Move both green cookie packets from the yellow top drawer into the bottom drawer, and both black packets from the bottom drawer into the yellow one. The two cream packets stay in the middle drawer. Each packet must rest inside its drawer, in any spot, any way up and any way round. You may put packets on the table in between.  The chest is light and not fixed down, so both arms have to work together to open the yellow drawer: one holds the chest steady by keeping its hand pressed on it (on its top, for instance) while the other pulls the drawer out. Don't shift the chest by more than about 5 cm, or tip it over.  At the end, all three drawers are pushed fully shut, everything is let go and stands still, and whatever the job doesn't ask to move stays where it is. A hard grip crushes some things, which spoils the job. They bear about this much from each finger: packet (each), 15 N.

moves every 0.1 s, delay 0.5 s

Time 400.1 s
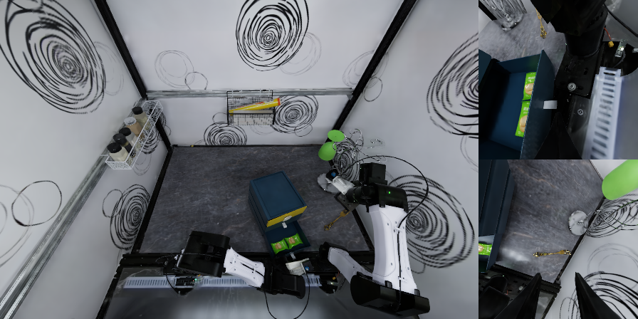C550 R610662334512588546576462552050 L561713284561566544535528411000

L497486516499496496512
L498485514499496496512
L500486512499496496523
L500486511499495496515
L500487512499495496525
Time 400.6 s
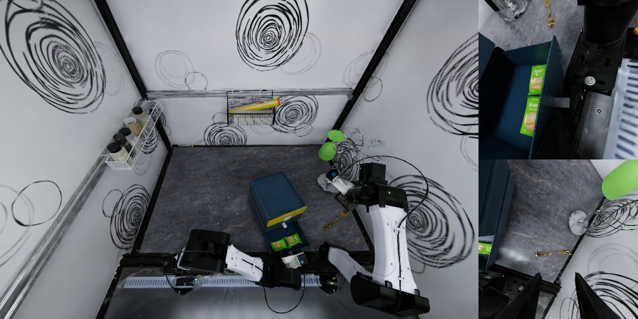C550 R610662334512588546576462552050 L558716290557567548538530412000

L500488513499494496517
L500488510499495496510
L501488510499495497515
L501489509500495497515
L501489511500494497512
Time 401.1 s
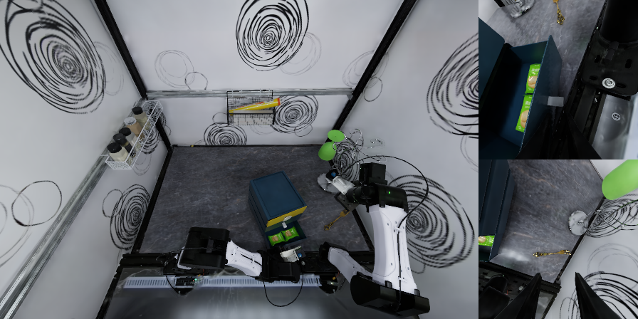C550 R610662334512588546576462552050 L557716295555567550541530414028

L501490512500494497505
L501490510500495497500
L502490507500496498500
L502490504499497498500
L502491503499498498500
